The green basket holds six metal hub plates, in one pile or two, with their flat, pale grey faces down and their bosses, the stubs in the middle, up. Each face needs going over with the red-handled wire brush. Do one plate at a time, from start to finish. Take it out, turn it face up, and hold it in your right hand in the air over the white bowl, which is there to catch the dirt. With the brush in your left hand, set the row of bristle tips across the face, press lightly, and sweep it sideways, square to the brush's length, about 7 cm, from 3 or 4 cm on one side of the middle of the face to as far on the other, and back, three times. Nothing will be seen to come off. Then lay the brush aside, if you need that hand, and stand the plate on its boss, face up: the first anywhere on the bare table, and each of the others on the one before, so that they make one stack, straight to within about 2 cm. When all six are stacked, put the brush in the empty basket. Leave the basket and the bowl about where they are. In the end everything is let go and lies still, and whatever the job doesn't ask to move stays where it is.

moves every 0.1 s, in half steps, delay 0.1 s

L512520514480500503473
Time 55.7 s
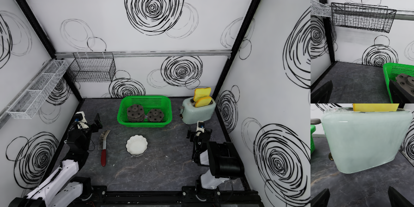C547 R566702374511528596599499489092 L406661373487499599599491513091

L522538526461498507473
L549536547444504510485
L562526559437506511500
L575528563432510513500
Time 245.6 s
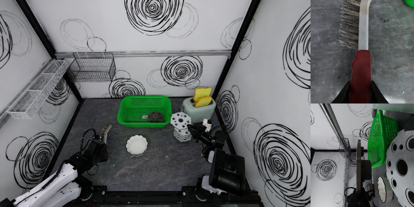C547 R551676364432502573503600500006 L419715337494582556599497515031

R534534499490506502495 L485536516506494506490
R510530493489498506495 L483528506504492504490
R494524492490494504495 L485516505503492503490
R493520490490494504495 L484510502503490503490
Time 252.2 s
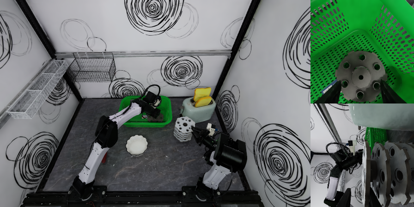C547 R555685363433501574504600502028 L500709410532584545581500441063

R504518501487502507500 L503558503499498501500
R504518501489502506500 L500548500
R504516501489502506500 L499532499
R501512501493502504500 L497520497
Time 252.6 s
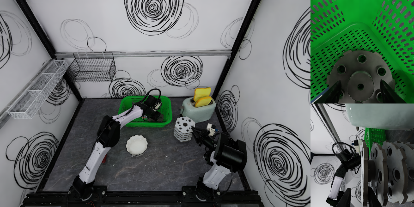C547 R555686363434502575502600499028 L500716410531584544581500441063

R501508501 L500510500
R500504500 L497508500
L499508499
R517498485501506499500 L497508497497498500491
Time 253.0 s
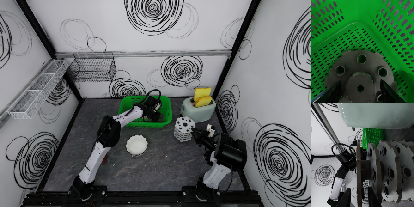C547 R555688363434503575501600497028 L500717410532584544581500441063

R535498472501512499500 L497508497497500503491
R550482462514520486500 L497506497499500501490
R551460458528522471500 L497506497499500501494
R514432474553512445500 L497506497499500501460
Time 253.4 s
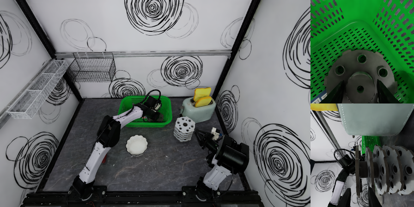C547 R564686359444503583504600499028 L500717410532584544581500442050

R477418492569502425500 L499502499499500501460
R444424504579494412520 L499502499499500501460
R431430506584494406520 L499502499499500501460
R428448509587498406510 L499502499499500501460
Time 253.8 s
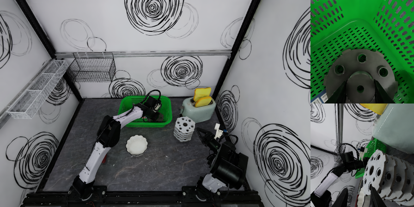C547 R557676357441496580538586533047 L500717410532584544581500442043

R427460507588500405500
R425480509586502408500 L502468504503500497490
R422490509586502410500 L502434510510500493490
R418502508587502412500 L500378514517500488490
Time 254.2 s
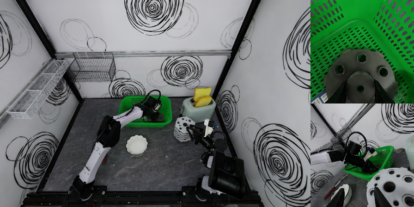C547 R545672357433491574563547562047 L500717410532584544581500442043

R417508506586504413500 L500324514522502483490
R415510502589504416500 L496262516531500477490
R415512499590504417500 L495202523543498469490
R415510493592502419500 L486172514550490465490
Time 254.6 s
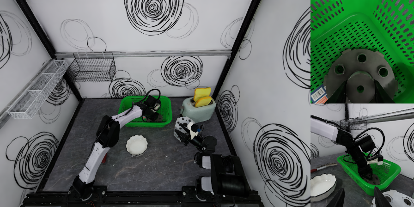C547 R526673356424490564565482574047 L498711407529586541581500442043

R416512492592500422500 L473168496550484465490
R413510489593498426500 L452234449536474474490
R412504488597496427500 L436312408521468484490
R409502485597494430500 L421396372506466494490
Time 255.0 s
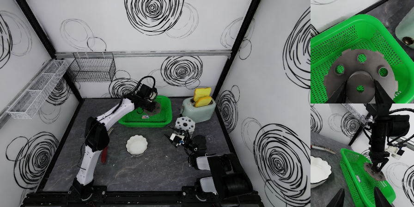C547 R511677352416493554543431559047 L491679402531578554587500450043

R410506481598492433500 L425442356497468500490
R413506478592490439500 L423450357499468499490
R416506475586490444500 L419436365503466494490
R427500478570490459500 L418422377511466488490
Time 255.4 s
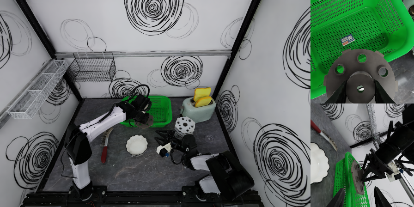C547 R496678347409498542513403523047 L479684373516588544591503460043

R439494480553490471500 L421418386515468487490
R466494492532496484500 L437426409518476487490
R483492500520500491500 L453438427517484488490
R493494504510502496500 L474448467517488488490
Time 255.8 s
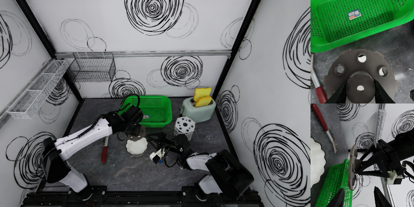C547 R490678344407500537501400503047 L469679356512589545595503468043

R493492504 L484452493518490490490
R494490503 L492452512520490488490
R494488503 L495452517520492488490
R494488503 L495452517520494488490
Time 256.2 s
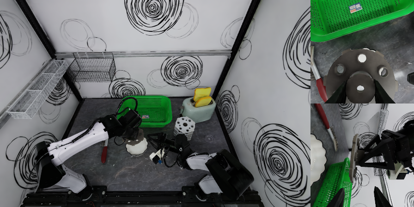C547 R489678344407501537499400501047 L467679351511589544595503470043

R496492502 L496452516520494488490
R497494500 L497454514518496490490
L500464514514496491490
L503480511508498494490
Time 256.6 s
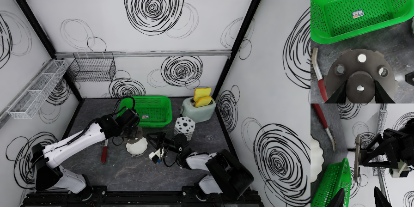C547 R489677345407501537499400500047 L466675352513586549596502472043

L506492508
L506496506
L504498504
L503498503
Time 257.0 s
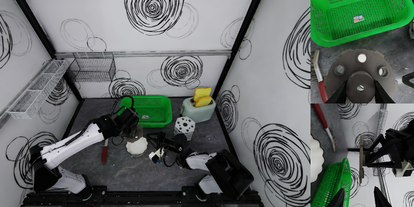C547 R489677345407501537499400500047 L467673353514585551596501472043

hold
hold
R487498507499502501500
R473496516499506501500
R476498516499506501500
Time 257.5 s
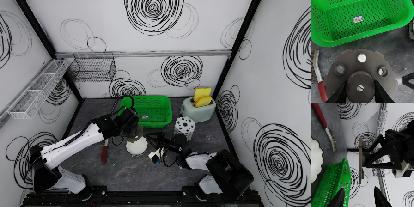C547 R487676345407500537500400499047 L467673353514585552596501472043

R476506519497506500500
R481508517497506500500
R478506515
R480502512
